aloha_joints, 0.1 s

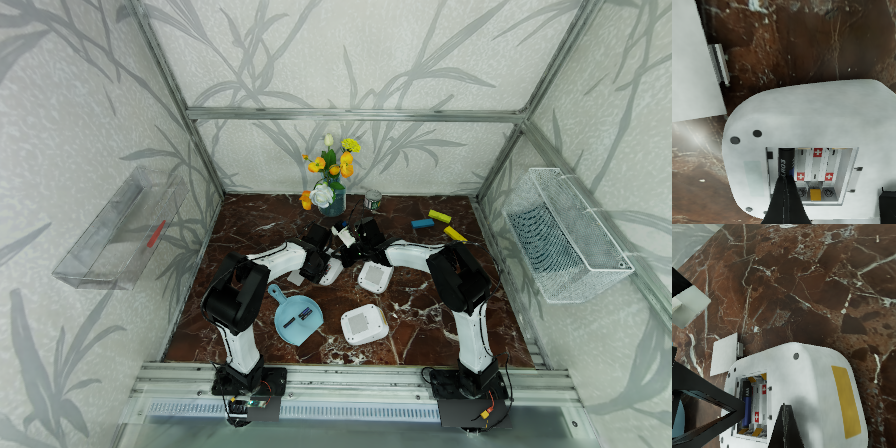R joints 36 122 78 0 -29 4, 388 74 66, 23 75 -61, 75 -54 -38, 0. L joints -27 103 63 -29 1 -86, 339 118 40, 28 -19 -94, 80 -50 34, 0. Camera -131 60 892, 62 1 -78, 1 -100 0
[-0.468, 1.806, 1.101, -0.515, 0.020, -1.506, 0.00, 0.621, 2.138, 1.364, 0.007, -0.502, 0.076, 0.00]

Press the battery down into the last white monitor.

[-0.467, 1.760, 1.129, -0.609, 0.016, -1.491, 0.16, 0.621, 2.152, 1.356, 0.000, -0.487, 0.074, 0.00]
